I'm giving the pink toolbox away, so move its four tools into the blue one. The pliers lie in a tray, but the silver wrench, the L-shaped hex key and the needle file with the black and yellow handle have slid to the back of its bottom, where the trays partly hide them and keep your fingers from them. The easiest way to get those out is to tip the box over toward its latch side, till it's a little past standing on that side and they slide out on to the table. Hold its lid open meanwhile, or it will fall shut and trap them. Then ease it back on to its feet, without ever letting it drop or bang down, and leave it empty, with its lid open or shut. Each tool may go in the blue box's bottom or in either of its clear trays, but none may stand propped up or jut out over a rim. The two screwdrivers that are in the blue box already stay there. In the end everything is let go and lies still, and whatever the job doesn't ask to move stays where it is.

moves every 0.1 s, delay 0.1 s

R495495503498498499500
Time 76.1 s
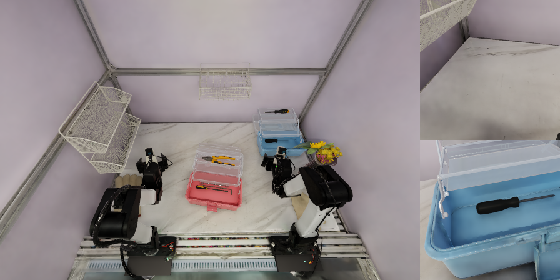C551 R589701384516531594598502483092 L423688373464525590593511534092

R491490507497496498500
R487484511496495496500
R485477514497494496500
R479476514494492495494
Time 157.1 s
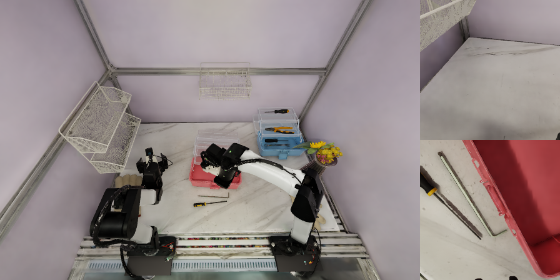C551 R513685334494600508546496589020 L423688373464525590593511534092

R463514494499473502500
R468518495500476502500
R477513498500483503500
R482510501500487504500
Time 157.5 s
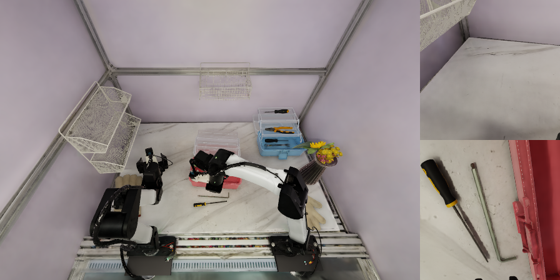C551 R504693332496600506523496597020 L423688373464525590593511534092

R486509502500490503500
R489512501500492502500
R491514499499493501500
R492510498499494501500
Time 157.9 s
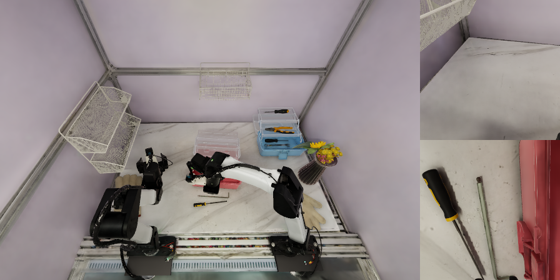C551 R500697332495600506515495599020 L423688373464525590593511534092

R492506500499494502500
R493505500499495502500
R494505500499496501500
R495506499499496501500
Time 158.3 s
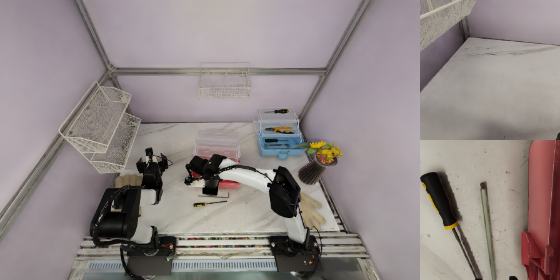C551 R499701332495600506511495599020 L423688373464525590593511534092

R495506499499496501500
R496503499499496501500
R496500500499497501500
R496498499
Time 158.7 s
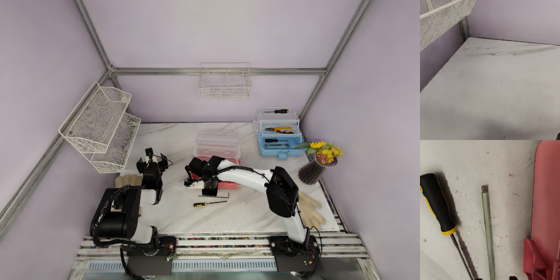C551 R499703332496600506508494599020 L423688373464525590593511534092

R496497499
R496496499
R496496499498499502500
R496496500
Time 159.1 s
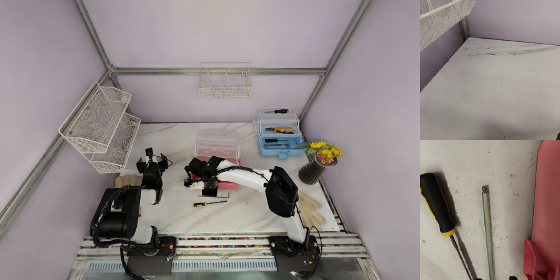C551 R499704332496600506507494600020 L423688373464525590593511534092

R496495500
R496495500
R498497500
hold
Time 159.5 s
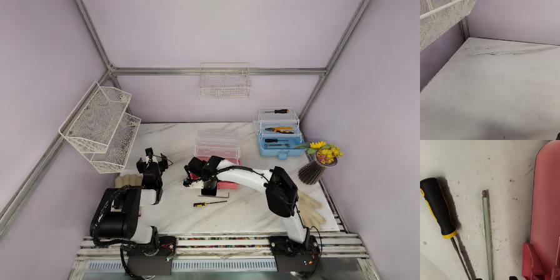C551 R497703332494600506507494600020 L423688373464525590593511534092

hold
hold
hold
hold
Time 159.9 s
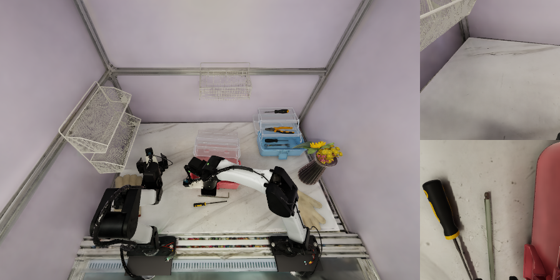C551 R497703332494600505507495600020 L423688373464525590593511534092

R501506500
R501512500501499500500
R500521500
R502529499
R501532500
R500533501501499500500
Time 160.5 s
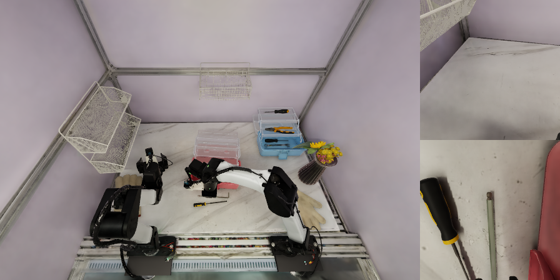C551 R498708332494600505506495600020 L423688373464525590593511534092

R499525502
R499522502
R499519502
R500519501
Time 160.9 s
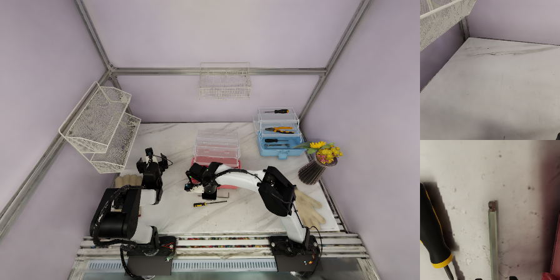C551 R498714332494600505505495600020 L423688373464525590593511534092

R501519500
R502518500500499499500
R502517500
R503517500
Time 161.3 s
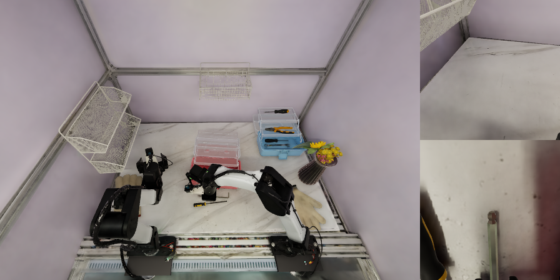C551 R497718332494600505505495600020 L423688373464525590593511534092

R503517499
R504514498
R504514498
R504514498
R504514499
R504514499
R504514498
R504514498
R504514498
R504514499
R504514499
R504514498
R504514498
R504514498
R504514499
R504514499500500499494
R504514498500500499494
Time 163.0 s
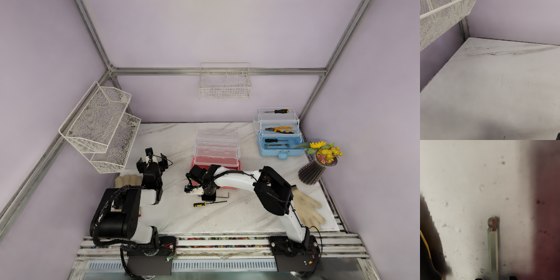C551 R497719332494600505504495600019 L423688373464525590593511534092

R504513499500500499490
R504513500501500499492
R504513501502500499494
R504513502502500499495
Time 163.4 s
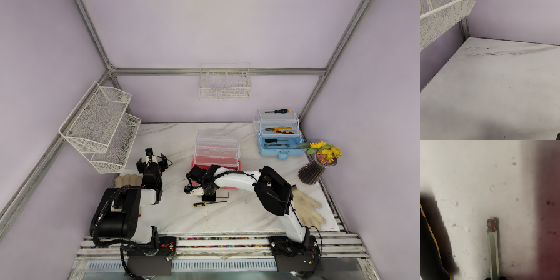C551 R497719331493600503504497600005 L423688373464525590593511534092

R504513502502500499495
R504513503
R504513502502500498504
R503513502
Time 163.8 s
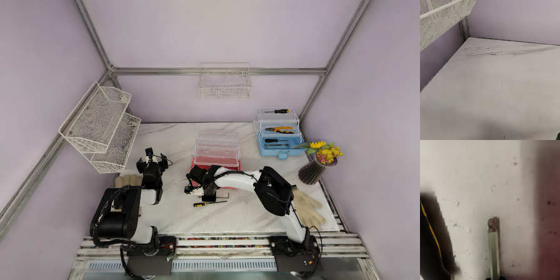C551 R497719331493600503504497600005 L423688373464525590593511534092

R504505502
R504498502
R505484501
R505470501
R504456501
R502444501
R503437500
R505434498
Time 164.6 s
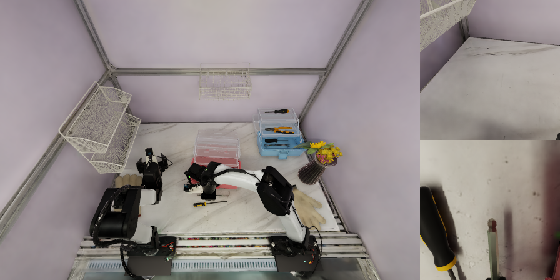C551 R497712331495600503504497600005 L423688373464525590593511534092

R510434497
R515437497
R527444498
R535448500
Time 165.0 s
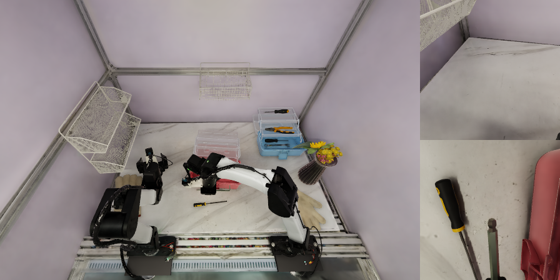C551 R497697331493600504503496600005 L423688373464525590593511534092

R545457502501499500500
R550466505
R553475504
R550481504501497499500
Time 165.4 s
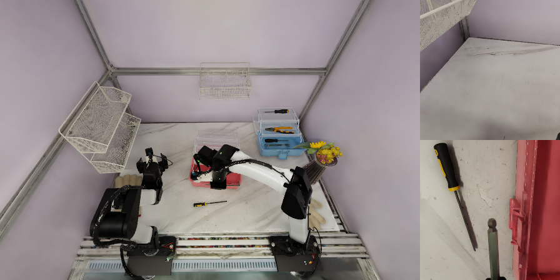C551 R509687334493600505505496600005 L423688373464525590593511534092

R547483504501496500500
R547483504501496500500
R546483506501496501500
R545482508502496501500
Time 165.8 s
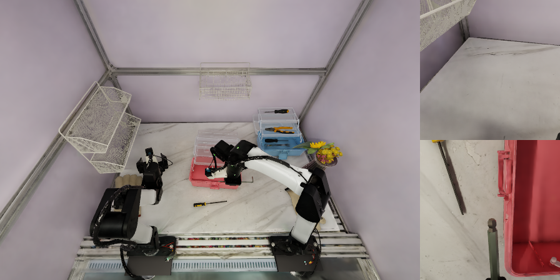C551 R524684337495600505504496600005 L423688373464525590593511534092

R544484510502496501500
R542485512501496501500
R540487516501496501500
R537488518502496501500
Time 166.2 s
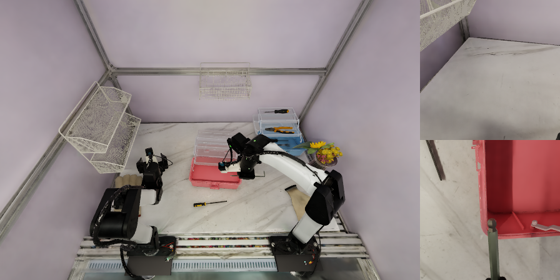C551 R537682343495600506504494600005 L423688373464525590593511534092

R533489521502495501500
R529488524503495501500
R524488529504496502500
R520490534504496501500
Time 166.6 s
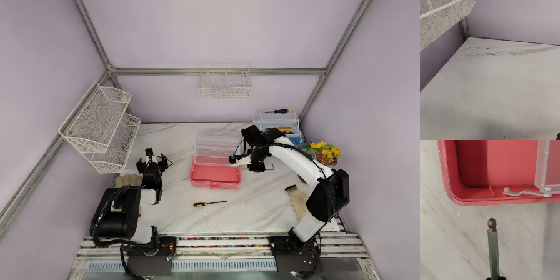C551 R549681352495600508504492600005 L423688373464525590593511534092

R516494537503497501500
R513496539503497500500
R512496540503498501500
R511495540503498501500
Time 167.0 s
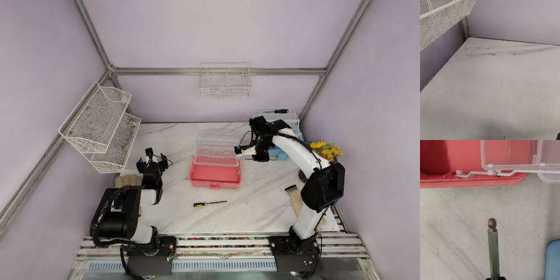C551 R555680365495599511503489599005 L423688373464525590593511534092

R512495539503499500500
R511495538503499500500
R512496536
R514496536502499500500
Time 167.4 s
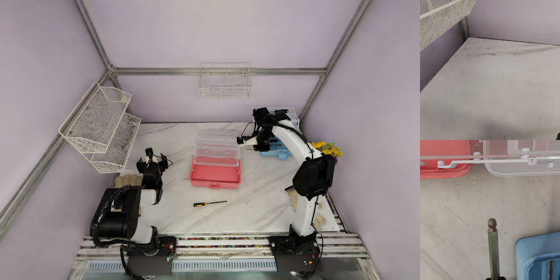C551 R559680380495599516504485599004 L423688373464525590593511534092

R518498533502499500500
R520500530
R525502527500500500500
R528503525
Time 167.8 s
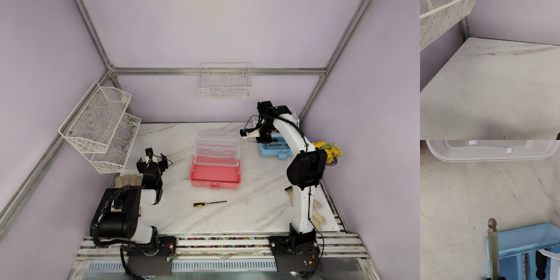C551 R565681393495598519505481598004 L423688373464525590593511534092

R533506518499500500500
R535507514
R536509509
R534508509499499500500
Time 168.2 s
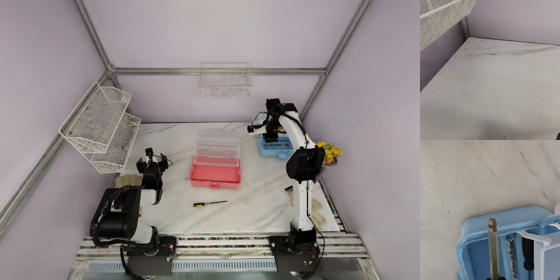C551 R577685401497598519507481598004 L423688373464525590593511534092

R524505505
R518503506
R515502505
R514501505
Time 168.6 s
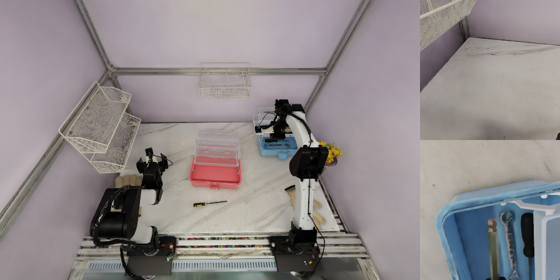C551 R587688403498598518507482598004 L423688373464525590593511534092

R512501504
R511500504
R509499504501500501500
R507499503
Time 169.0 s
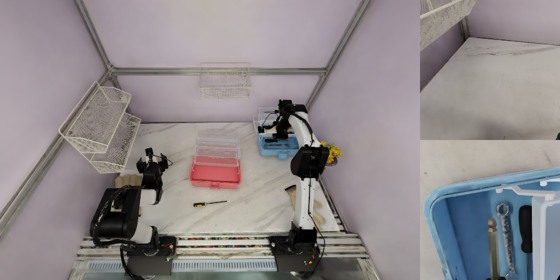C551 R591689404497598518506483598004 L423688373464525590593511534092

R506499503
R507499503
R508499503
R505499502
